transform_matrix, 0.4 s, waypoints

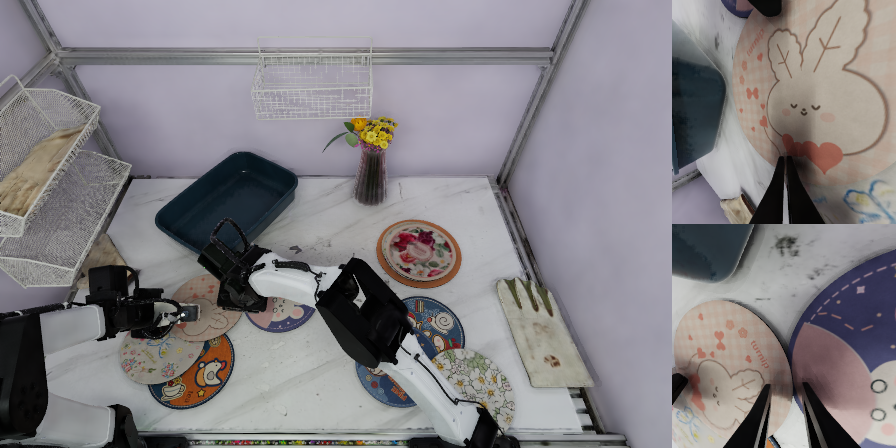R 312 149 21, 26 27 -93, 2 -96 -27, 29. L 294 304 19, 52 -25 -81, -84 -1 -54, 0. Camera -129 -74 824, 64 1 -76, 0 -100 0
right matrix: 0.964 0.019 0.264 0.312 -0.054 -0.962 0.268 0.149 0.259 -0.273 -0.927 0.021; gripper: 0.029
left matrix: -0.132 -0.842 0.523 0.294 -0.968 -0.005 -0.252 0.304 0.215 -0.539 -0.814 0.019; gripper: 0.000

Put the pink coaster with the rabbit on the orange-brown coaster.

right matrix: 0.968 0.001 0.251 0.311 -0.068 -0.961 0.269 0.164 0.241 -0.278 -0.930 0.023; gripper: 0.030
left matrix: -0.108 -0.861 0.496 0.288 -0.971 -0.015 -0.238 0.305 0.213 -0.508 -0.835 0.014
